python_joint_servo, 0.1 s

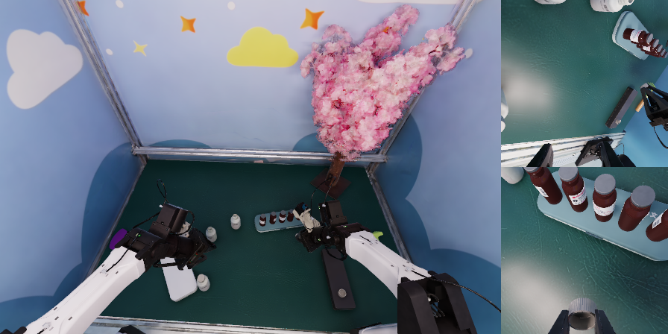R joints 13 84 49 -26 -18 -16, 321 -183 92, 38 40 -83, 55 -82 -14, 21. L joints -23 70 55 -47 24 -65, 236 126 168, 23 -54 -81, 50 -65 58, 41. Camera -56 -1 860, 68 0 -73, -1 -100 0
right.servo_j([0.234, 1.459, 0.851, -0.449, -0.323, -0.282])
right.gripper.move(0.021)
left.servo_j([-0.403, 1.229, 0.966, -0.818, 0.425, -1.126])
left.gripper.move(0.041)

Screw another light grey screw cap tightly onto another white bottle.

right.servo_j([0.283, 1.497, 0.885, -0.237, -0.420, -0.136])
right.gripper.move(0.000)
left.servo_j([-0.361, 1.169, 0.918, -0.689, 0.538, -1.255])
left.gripper.move(0.042)
